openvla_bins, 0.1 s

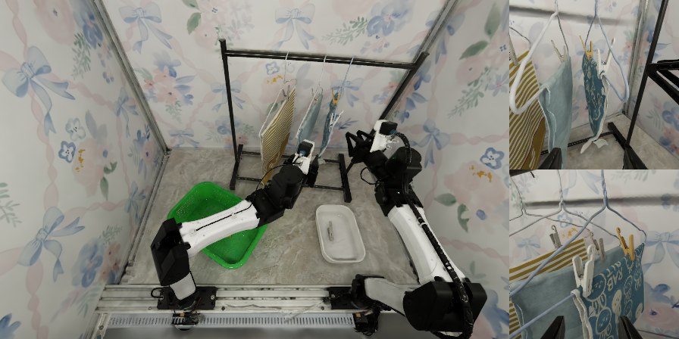R 332 -113 697, -31 -78 54, 94 -19 28, 39. L 172 -42 668, 50 -68 54, 87 37 -34, 43. Camera 893, 1 -63 -78

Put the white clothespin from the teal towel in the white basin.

128 128 128 128 128 128 105 130 128 128 128 128 128 121
